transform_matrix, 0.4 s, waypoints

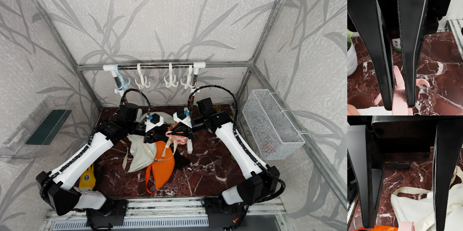R 248 -50 348, -7 94 -35, 100 7 -2, 9. L 245 -9 343, 2 -92 -38, -100 0 -7, 47. Camera -116 -52 897, 65 0 -76, -2 -100 -1
right matrix: -0.003 0.997 -0.071 0.248 0.347 0.068 0.935 -0.050 0.938 -0.022 -0.346 0.348; gripper: 0.009
left matrix: -0.063 -0.998 0.023 0.245 -0.383 0.003 -0.924 -0.009 0.922 -0.067 -0.382 0.343; gripper: 0.047

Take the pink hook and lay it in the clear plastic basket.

right matrix: -0.003 0.997 -0.072 0.248 0.346 0.069 0.936 -0.049 0.938 -0.022 -0.345 0.348; gripper: 0.000
left matrix: -0.061 -0.997 0.040 0.249 -0.395 -0.013 -0.919 -0.010 0.917 -0.072 -0.393 0.339; gripper: 0.048
